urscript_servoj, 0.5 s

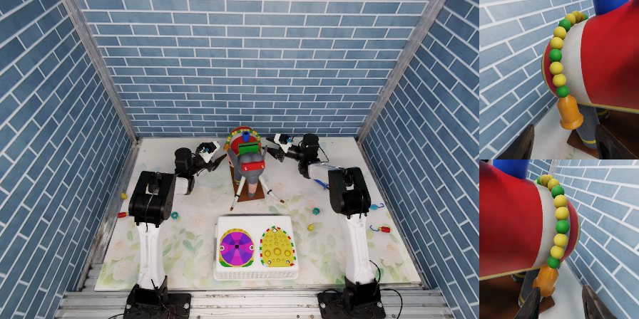R joints 10 142 98 42 -57 -24, 584 -72 142, 42 91 -3, 84 -38 38, 41. L joints -7 128 70 55 40 24, 550 131 139, 68 -73 -4, -69 -62 -38, 62. Camera -123 63 882, 64 -2 -77, -1 -100 1
servoj([0.1678, 2.4834, 1.7088, 0.7295, -0.9929, -0.4225]) # right
rq_move(141) # right
servoj([-0.1157, 2.2406, 1.2275, 0.9667, 0.6945, 0.4153]) # left
rq_move(84) # left

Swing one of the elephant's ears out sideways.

servoj([0.1018, 2.3994, 1.5709, 0.8051, -1.0490, -0.4206]) # right
rq_move(139) # right
servoj([-0.1017, 1.7510, 1.0992, 0.1526, 0.7390, 0.8639]) # left
rq_move(83) # left
